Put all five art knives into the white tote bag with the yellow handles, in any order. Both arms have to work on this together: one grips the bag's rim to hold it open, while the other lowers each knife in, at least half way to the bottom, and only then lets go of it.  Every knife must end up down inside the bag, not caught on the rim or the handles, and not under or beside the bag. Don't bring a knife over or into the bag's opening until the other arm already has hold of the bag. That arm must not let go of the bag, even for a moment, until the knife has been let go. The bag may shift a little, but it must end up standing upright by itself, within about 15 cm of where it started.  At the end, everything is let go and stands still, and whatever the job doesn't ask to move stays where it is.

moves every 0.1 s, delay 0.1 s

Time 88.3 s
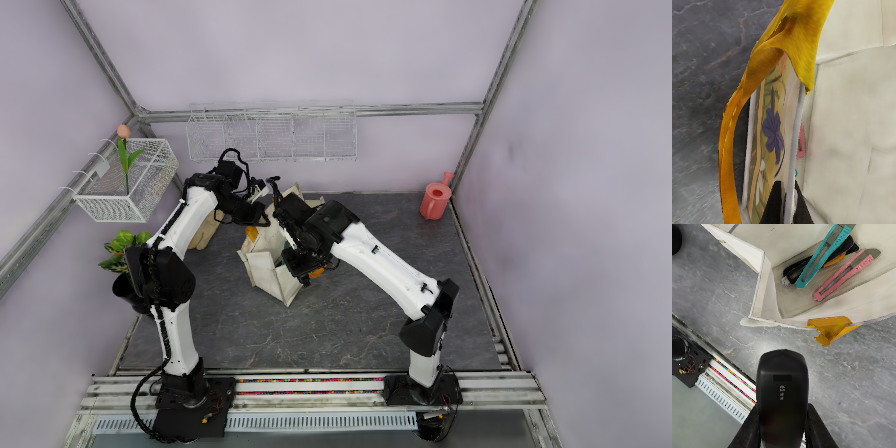C551 R473651340464592516580521556029 L443672391549585519584459466005

R485497527493518508490
R483501530493519508490
R481504533492520509490
R478509542492523510490
R477515547491524511490
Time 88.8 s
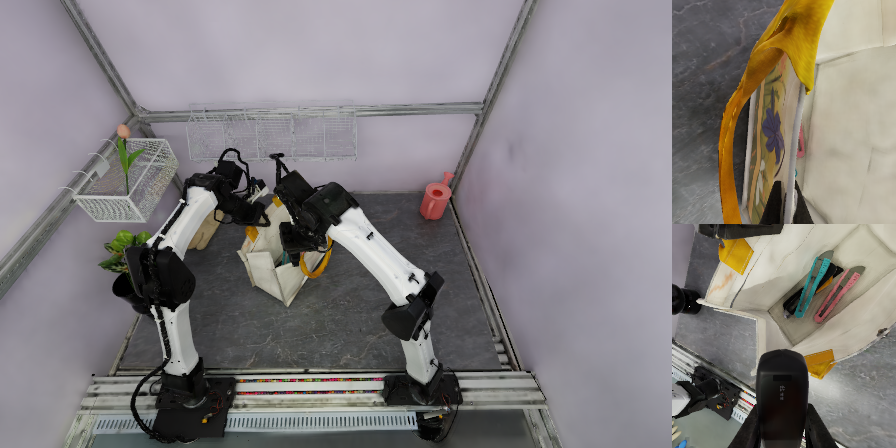C551 R469646352458588522588534533029 L443672391549585519584459466005

R481517535492518508490
R479521534492518508490
R477524535492518508490
R477523534493516508490
R477531536492517507490
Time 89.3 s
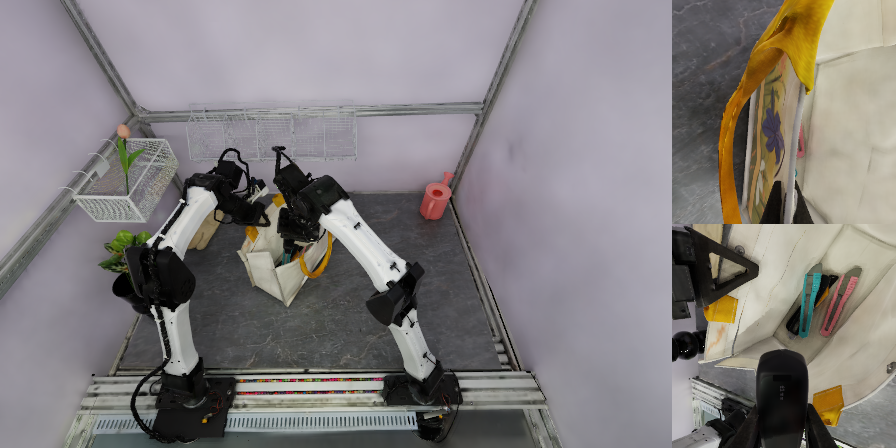C551 R464651364457587524590542508029 L443672391549585519584459466005

R477536533491518506490
R477534530492517506490
R476539526492516506490
R476542522491517505490
R478540519492515505490
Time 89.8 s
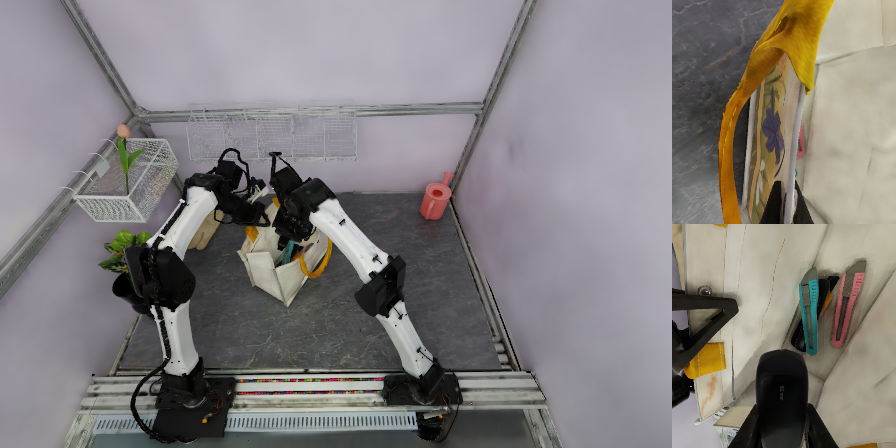C551 R459662372459588523588545485029 L443672391549585519584459466005

R478547516491514503490
R479554512490513502490
R480549510492510501490
R483552511492509501490
R483554511493509502490
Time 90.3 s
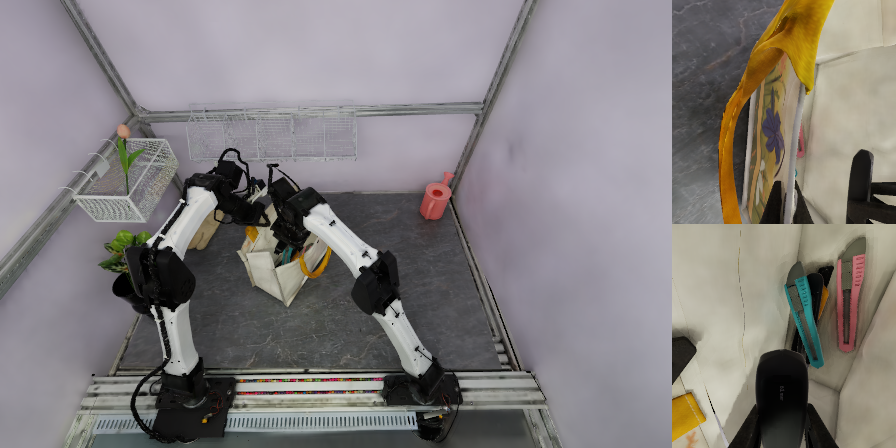C551 R456675375461590520584543467029 L443672391549585519584459466005

R485549509494507502490
R487548510495506502490
R487542512496505502490
R488541511496504502490
R490540510496503501490
